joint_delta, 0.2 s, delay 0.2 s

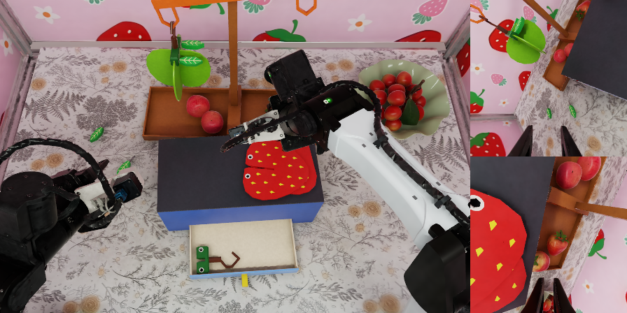R joints 30 106 95 -51 6 -80, 405 -90 182, 45 15 -88, 84 27 48, 12. L joints -19 44 46 -33 0 55, 265 216 254, 81 -27 -51, -58 -41 -70, 30. Camera 5 -6 867, 43 1 -90, 0 -100 -1

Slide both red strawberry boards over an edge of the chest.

R500502501494500500501 L516487546402522563499
